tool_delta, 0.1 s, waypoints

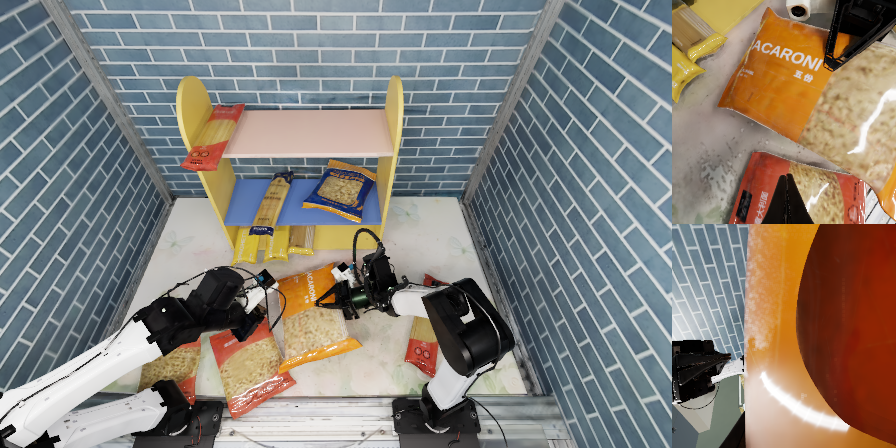R -34 772 359, -95 29 -12, 29 95 -5, 39. L -174 710 317, 45 79 42, 67 0 -74, 0. Camera 881, 0 77 64, 100 0 0

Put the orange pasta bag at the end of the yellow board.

R542487467513538504461 L508499507504506489540
